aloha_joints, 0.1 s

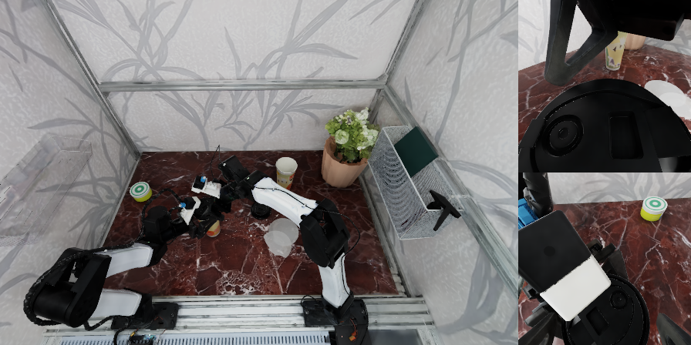R joints 43 113 94 -31 -35 -31, 309 113 194, 0 78 -63, 100 -3 -3, 93. L joints -15 79 19 42 35 10, 308 124 135, 61 -75 -27, -77 -63 2, 79. Camera -124 -66 894, 63 0 -77, -2 -100 -1
[-0.254, 1.387, 0.323, 0.730, 0.608, 0.174, 0.84, 0.744, 1.972, 1.647, -0.546, -0.607, -0.546, 0.99]

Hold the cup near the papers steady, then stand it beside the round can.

[-0.254, 1.386, 0.323, 0.729, 0.605, 0.174, 0.82, 0.647, 1.834, 1.563, -0.600, -0.697, -0.638, 0.99]
